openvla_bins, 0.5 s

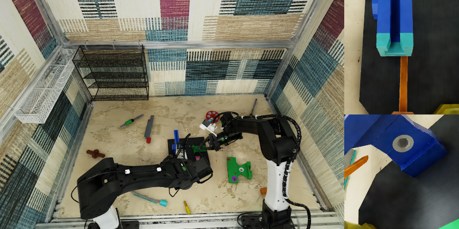R 137 159 920, -90 41 15, 12 -8 99, 0. L 36 224 823, -3 1 100, 100 -6 3, 15. Camera 872, -1 -65 -76

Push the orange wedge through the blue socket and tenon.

128 128 128 128 128 128 0 132 155 143 128 128 133 0
